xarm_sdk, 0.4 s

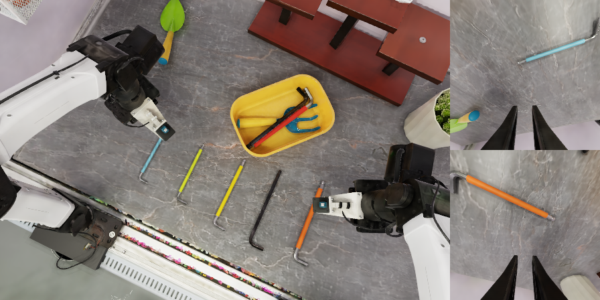R 289 -266 88, -1 0 -100, 92 40 -1, 24. L 291 274 82, -1 5 -100, -94 34 3, 26. Camera 161 -3 752, 19 8 -98, 42 -91 1
right.set_servo_cartesian([289.4, -266.1, 87.6, -179.5, -0.2, 113.6])
right.set_gripper_position(217)
left.set_servo_cartesian([291.4, 274.5, 82.5, 178.5, 2.8, -110.1])
left.set_gripper_position(236)

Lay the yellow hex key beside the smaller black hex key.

right.set_servo_cartesian([289.3, -266.1, 87.5, -179.4, -0.1, 113.4])
right.set_gripper_position(227)
left.set_servo_cartesian([291.2, 264.6, 88.4, 178.9, -0.3, -111.6])
left.set_gripper_position(241)
